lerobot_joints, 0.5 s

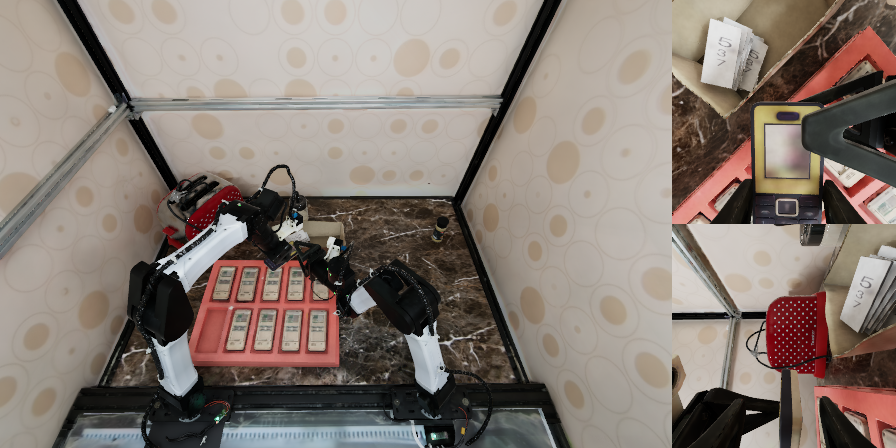R joints 41 119 49 70 -4 90, 393 49 139, 71 70 0, 0 0 -100, 56. L joints -26 109 98 -63 5 17, 371 101 152, 21 -21 -95, -71 -71 0, 48. Camera -129 -55 885, 64 -1 -77, -1 -100 0
{"right_j1.pos": 41.0, "right_j2.pos": 119.1, "right_j3.pos": 49.1, "right_j4.pos": 69.9, "right_j5.pos": -4.4, "right_j6.pos": 89.7, "right_grip.pos": 59, "left_j1.pos": -26.1, "left_j2.pos": 108.7, "left_j3.pos": 98.0, "left_j4.pos": -63.0, "left_j5.pos": 5.5, "left_j6.pos": 17.4, "left_grip.pos": 51}

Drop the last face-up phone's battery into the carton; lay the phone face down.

{"right_j1.pos": 40.5, "right_j2.pos": 120.2, "right_j3.pos": 49.7, "right_j4.pos": 70.2, "right_j5.pos": -5.1, "right_j6.pos": 91.8, "right_grip.pos": 29, "left_j1.pos": -26.1, "left_j2.pos": 108.7, "left_j3.pos": 98.0, "left_j4.pos": -63.0, "left_j5.pos": 5.5, "left_j6.pos": 17.4, "left_grip.pos": 40}
